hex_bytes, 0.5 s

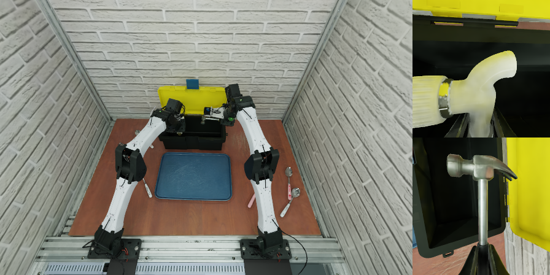R 83 682 665, -28 84 47, 11 -45 88, 14. L -143 780 685, 13 86 48, 99 -13 -5, 23. Camera 895, 1 78 62, 100 -1 0

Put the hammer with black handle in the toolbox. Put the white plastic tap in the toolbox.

7F67F181E8097FB805FFF7FC7FF7FF8007FF800FFF
